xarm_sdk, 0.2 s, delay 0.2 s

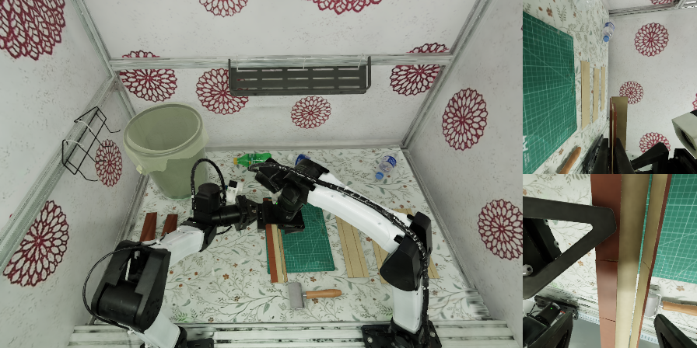R 261 21 197, 0 27 -96, 1 -96 -27, 77. L 340 42 178, 26 -93 -25, 0 -25 97, 4. Camera -104 68 878, 64 -3 -77, -7 -100 -2
right.set_servo_cartesian([260.5, 20.6, 197.4, -164.4, -0.3, 0.2])
right.set_gripper_position(692)
left.set_servo_cartesian([339.6, 42.2, 178.2, 104.2, -3.9, 14.5])
left.set_gripper_position(40)

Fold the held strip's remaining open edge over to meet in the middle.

right.set_servo_cartesian([260.1, 19.5, 195.8, -164.6, -0.1, 0.1])
left.set_gripper_position(0)
